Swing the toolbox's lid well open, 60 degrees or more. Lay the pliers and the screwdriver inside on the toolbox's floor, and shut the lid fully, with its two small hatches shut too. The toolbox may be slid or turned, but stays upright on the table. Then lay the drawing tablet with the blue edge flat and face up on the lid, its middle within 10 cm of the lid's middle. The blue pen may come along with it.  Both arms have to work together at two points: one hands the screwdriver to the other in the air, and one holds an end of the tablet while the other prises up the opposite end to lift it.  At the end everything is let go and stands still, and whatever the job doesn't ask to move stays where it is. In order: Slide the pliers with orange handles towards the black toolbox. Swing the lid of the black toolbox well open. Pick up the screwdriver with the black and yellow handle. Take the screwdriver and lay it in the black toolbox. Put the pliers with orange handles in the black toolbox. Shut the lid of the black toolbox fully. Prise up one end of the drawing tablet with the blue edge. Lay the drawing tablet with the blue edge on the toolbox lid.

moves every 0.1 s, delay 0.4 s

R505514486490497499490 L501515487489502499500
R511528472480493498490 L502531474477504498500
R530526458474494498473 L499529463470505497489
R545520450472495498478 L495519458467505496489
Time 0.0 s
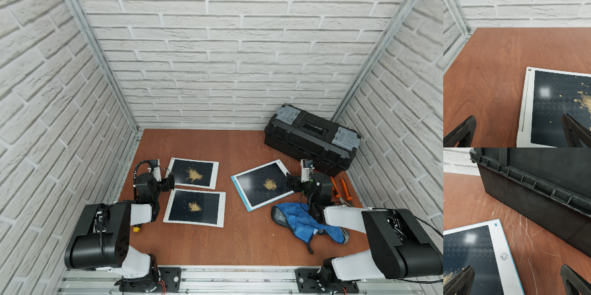C550 R589681364502543590600492502094 L431682365494543590600502506093

R556511447474498498467 L491506456466505497484
R558505449476499498478 L489501453464505497490
R554500456480500499488 L489502443459506498484
R549498462483501499500 L489503435455507498489
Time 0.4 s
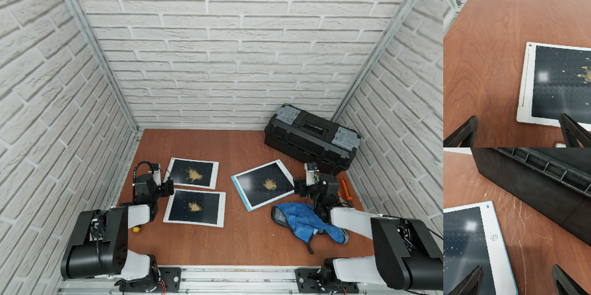C550 R600686356503558581600491502064 L430689357496563578600501504083

R536496473488501500500 L488498430453508498486
R526494482492500500500 L487492429452508498492
R511496491495498501500 L486491437455507498500
R501499497497497502500 L485491444458507498500
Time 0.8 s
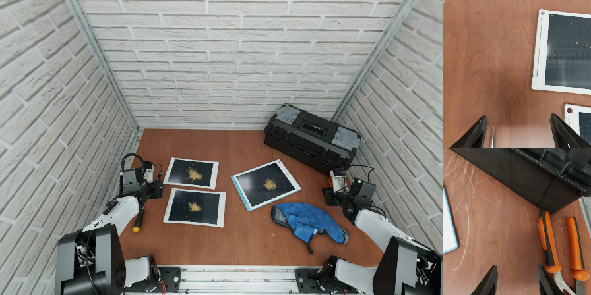C550 R624684342513572568599488494043 L424686347497584554600502501063

R496501499498497502500 L487493458468505498500
R496500500499497502500 L489492471477503498500
R497499501 L495495479485502498500
R497498502 L498496485490501499500
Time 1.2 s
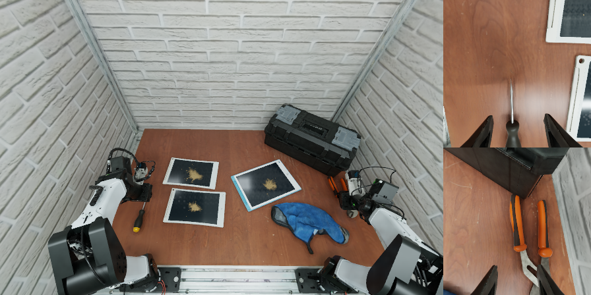C550 R631683338516575564599486492043 L419682337500597524600501496056

R498498502 L500497488493501499500
R500498502 L499497492495500499500
L499497494496500500500
L498498495497500500500
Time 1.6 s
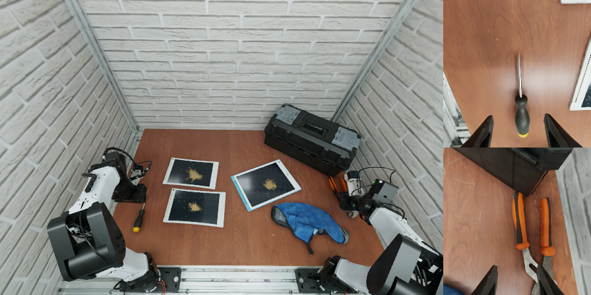C550 R630683337513576563599488494043 L415680331502600504600499493056

L499498495
L499499497
hold
hold
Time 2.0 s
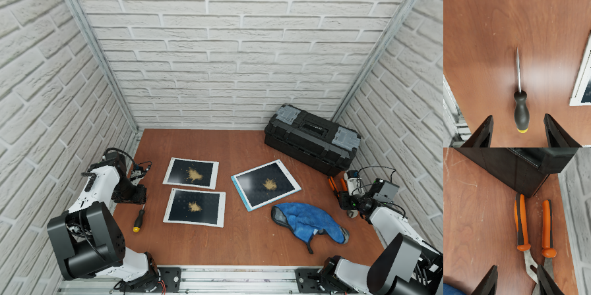C550 R630683338512576563599488495043 L415680330502600502600499493056

hold
hold
R505502511503499499500
R511505522506498498500
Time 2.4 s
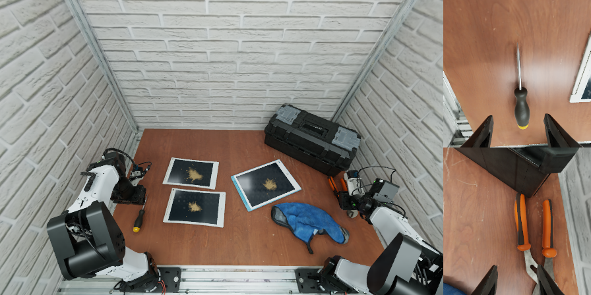C550 R630683338512576563599488495043 L415680329502600500600498493056

R514514526505499499500
R515516525504499500500
R513512521504500500500
R510508520504500499500
R507506518504500498500
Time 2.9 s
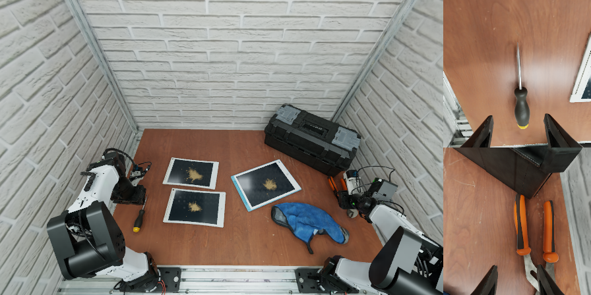C550 R632687341510577563599490496043 L415680329502600500600498493056

R504506516504500498500
R503504512504501499500
R500503510503500499500
R499504509502500500500
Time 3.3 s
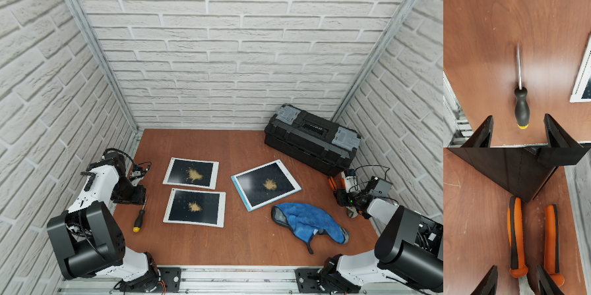C550 R635693346509577563600491496043 L415680329502600500600498493056

R497506507500500501500
R496508507
R496507507
R497506506500500501500
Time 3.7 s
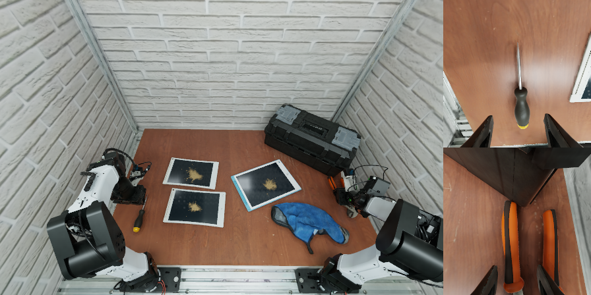C550 R636695348510576564599490496043 L415680329502600500600498493056

R498503504
R499501503
R498500503
R498500503
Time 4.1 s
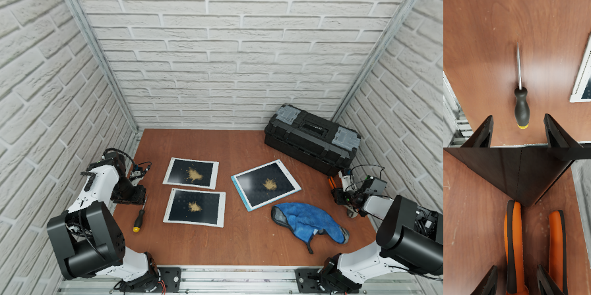C550 R635697349508577563600491497043 L415680329502600500600498493056

R498500503
R499500502
hold
hold
hold
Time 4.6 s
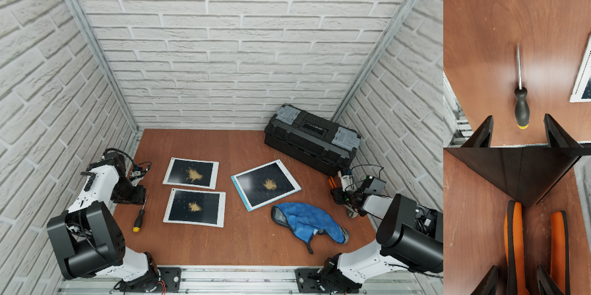C550 R635697349508577563600492498043 L415680329502600500600498493056

hold
hold
hold
R500501499500500499460
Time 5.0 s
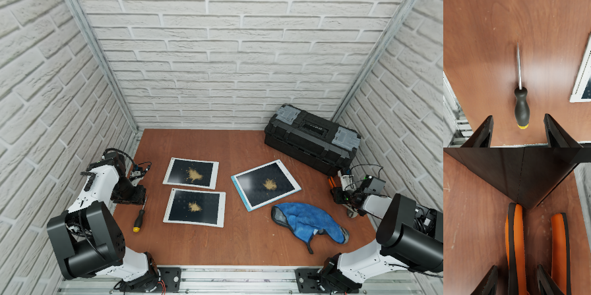C550 R635697350508577564600492497043 L415680329502600500600498493056

R500501499500500499460
R500501499499501499478
R499501499499500500478
R499501499500500500478
R496497487499498501490
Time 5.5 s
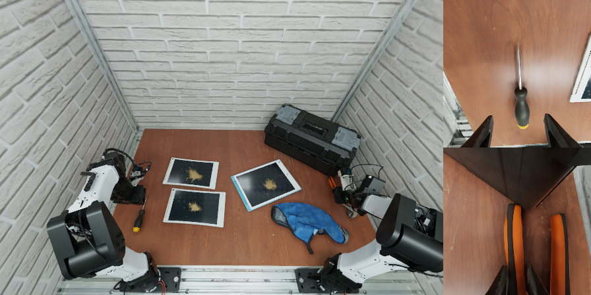C550 R635697350508576564600492497023 L415680329502600500600498493056

R494493475497497502490
R495489462498498502490
R498486454499500501490
R500486465
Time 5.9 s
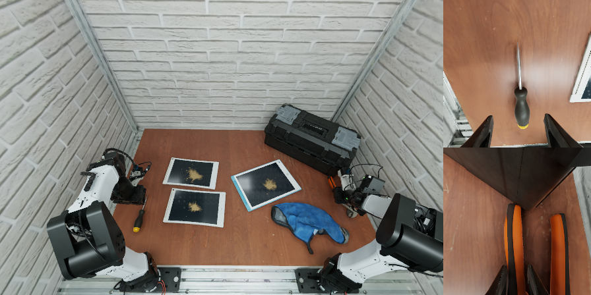C550 R635697350509576564600491497023 L415680329502600500600498493056

R501485468503499499490
R502485472505499498490
R501485476506498497490
R505486480507499496490
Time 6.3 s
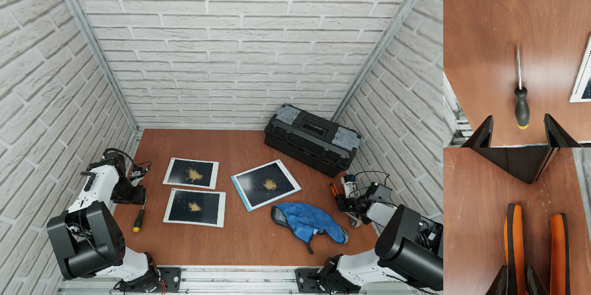C550 R634696336509580560600494493023 L415680329502600500600498493056

R507487487507498495490
R508488489508498495490
R508488492507498494490
R506487497507497494490
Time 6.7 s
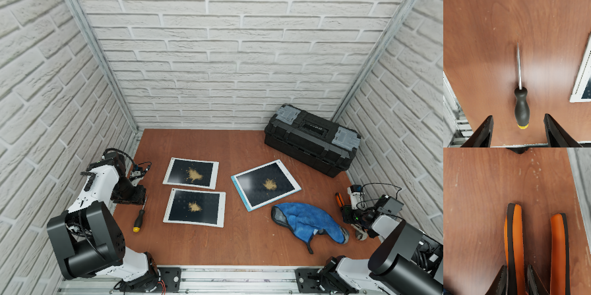C550 R635696327511580559599494490023 L415680329502600500600498493056

R504490501506497495490
R503492503506497497490
R503494503506498497490
R502496502505498498490
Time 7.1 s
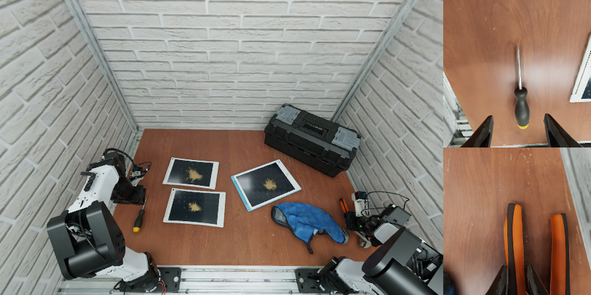C550 R636697320514579559599493487023 L415680329502600500600498493056

R502499501504498499490
R501499500503499499490
hold
hold
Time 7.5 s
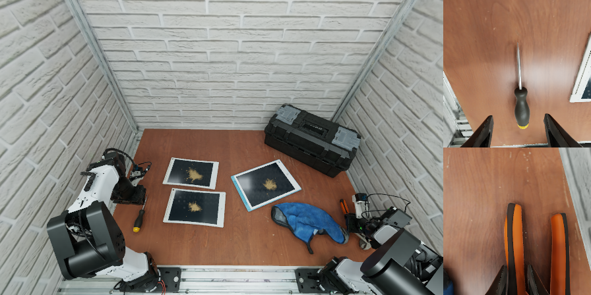C550 R637697320514578561599492487023 L415680329502600500600498493056

hold
hold
hold
hold
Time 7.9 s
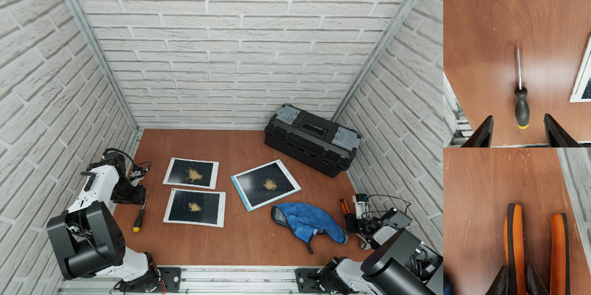C550 R637697320514577562599492487023 L415680329502600500600498493056

hold
hold
hold
hold
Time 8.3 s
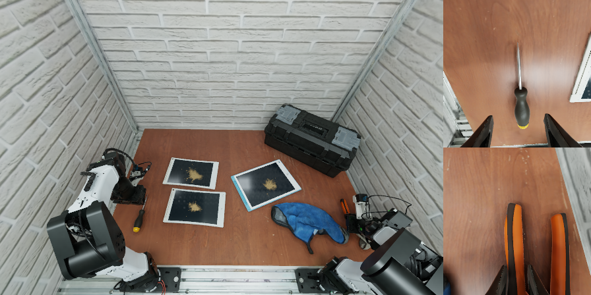C550 R637697320514576563599492487023 L415680329502600500600498493056

hold
R500500500500500500518
R500500500500500500518
R500500500500500500517
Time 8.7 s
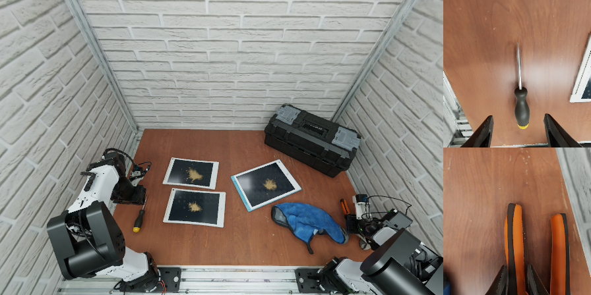C550 R637697320514576563599492488023 L415680329502600500600498493056

hold
hold
hold
R493494496497500505500
R487488491495500508500
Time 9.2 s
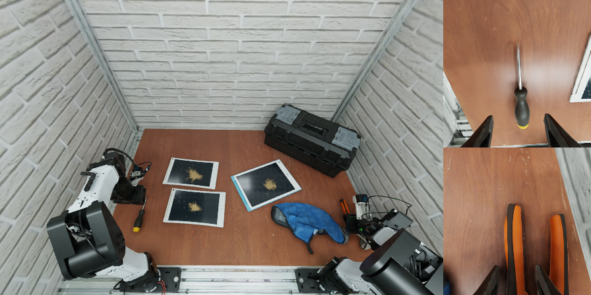C550 R637697320515576563599491488040 L415680329502600500600498493056

R488473495495498506500
R492462501496497503500
R485455520497487500510
R476453536496478498510
R465455550495471496512
R463458555494468495507
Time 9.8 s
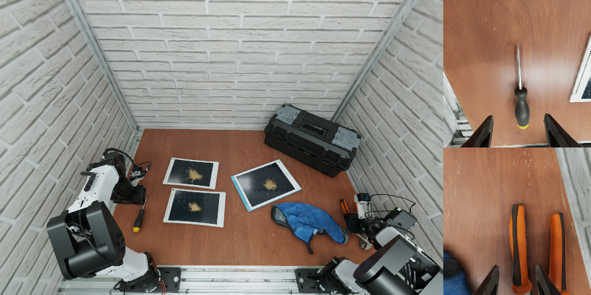C550 R636691319513578562599493488040 L415680329502600500600498493056

R461464555494469495511
R462466555494469494508
R462467556495470493512
R463467557496470493508
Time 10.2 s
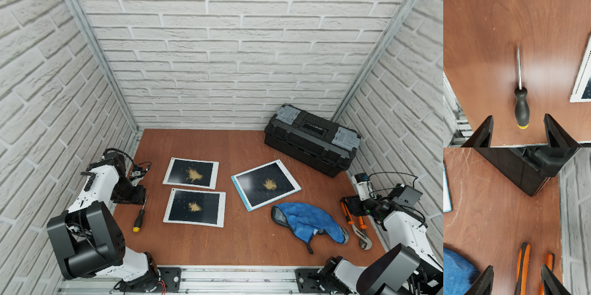C550 R628671337499576565598486517055 L415680329502600500600498493056

R464471559496472494508
R465476559496473495500
R466485562495477498500
R467493564493480500500
